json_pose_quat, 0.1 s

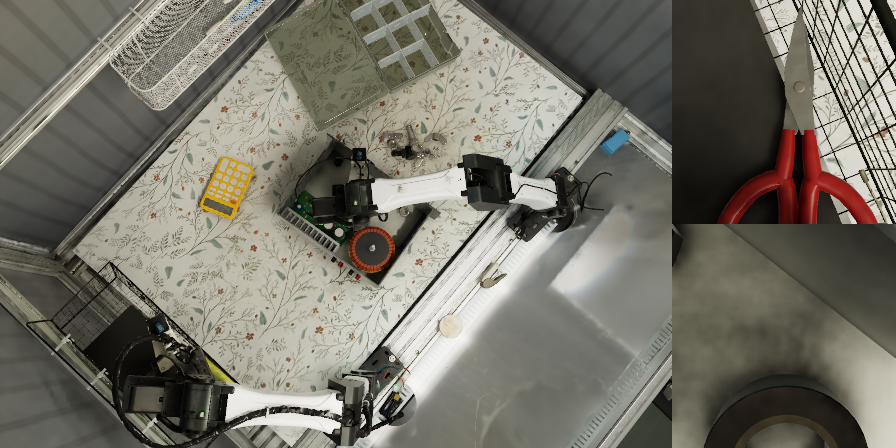R 325 3 47, 24 -26 -94, -69 -72 3, 76. L 315 514 304, 50 9 -86, -30 -92 -26, 27. Camera 155 241 1468, 11 -10 -99, -70 -72 0
{"right": {"position": [0.325, 0.003, 0.047], "rotation": [0.079, 0.915, -0.362, 0.160], "gripper": 0.076}, "left": {"position": [0.315, 0.514, 0.304], "rotation": [0.092, -0.948, 0.184, -0.244], "gripper": 0.027}}

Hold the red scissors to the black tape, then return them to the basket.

{"right": {"position": [0.327, 0.000, 0.053], "rotation": [0.072, 0.915, -0.360, 0.167]}, "left": {"position": [0.320, 0.511, 0.304], "rotation": [0.091, -0.947, 0.187, -0.246], "gripper": 0.026}}
